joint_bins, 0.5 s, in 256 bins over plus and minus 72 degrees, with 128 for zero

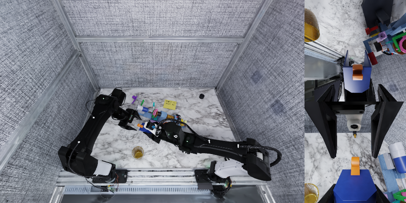R joints 64 79 48 12 3 -15, 201 83 226, 47 82 -33, 88 -40 27, 48. L joints -15 82 84 -84 37 -79, 217 140 249, -3 -62 -78, 88 -39 27, 60. Camera -132 55 878, 63 0 -78, 0 -100 0

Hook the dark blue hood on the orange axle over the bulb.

128 103 132 86 131 140 91 142 115 118 139 111 174 164
